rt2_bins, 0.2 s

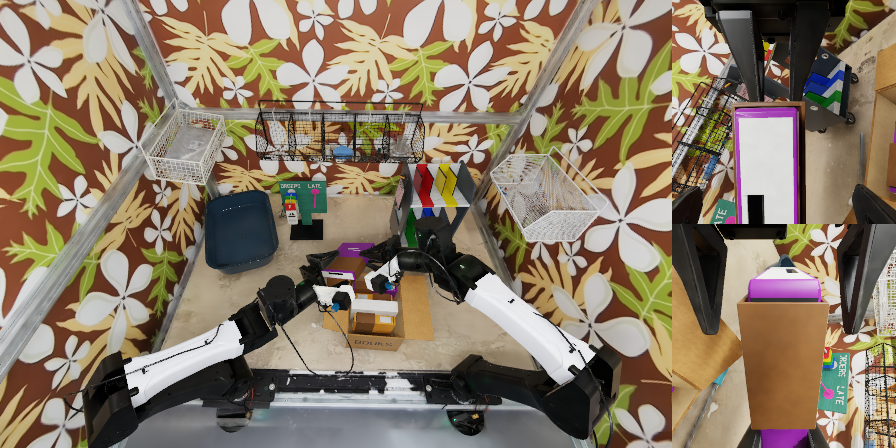R 252 -33 279, 31 84 -44, 44 28 85, 22. L 222 34 270, 66 -74 -9, -44 -29 -85, 88. Camera -130 44 880, 63 0 -77, 1 -100 1

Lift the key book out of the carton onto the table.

0 128 128 128 128 128 128 255 128 129 128 128 129 128 27
